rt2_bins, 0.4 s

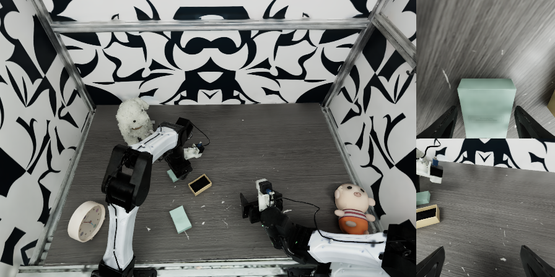R 250 -116 97, 91 23 -35, 25 -97 1, 90. L 385 160 18, -1 1 -100, -83 -56 0, 67. Camera -104 56 876, 60 -1 -80, -1 -100 1

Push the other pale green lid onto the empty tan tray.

0 128 128 128 128 128 128 0 128 129 129 127 127 128 88
